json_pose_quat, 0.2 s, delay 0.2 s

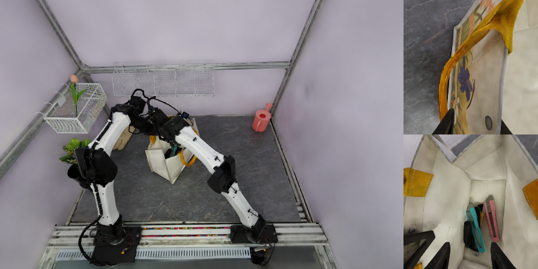R 400 49 224, 58 4 -81, -39 -86 -33, 47. L 442 144 191, 18 -50 -85, -38 -83 41, 40. Camera -124 -86 878, 63 1 -78, -1 -100 -2
{"right": {"position": [0.400, 0.049, 0.224], "rotation": [0.100, -0.920, 0.245, -0.288], "gripper": 0.047}, "left": {"position": [0.442, 0.144, 0.191], "rotation": [0.240, 0.947, -0.165, 0.136], "gripper": 0.040}}

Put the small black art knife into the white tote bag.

{"right": {"position": [0.352, 0.012, 0.287], "rotation": [0.069, -0.920, 0.212, -0.322], "gripper": 0.048}, "left": {"position": [0.431, 0.161, 0.220], "rotation": [0.239, 0.948, -0.161, 0.138]}}
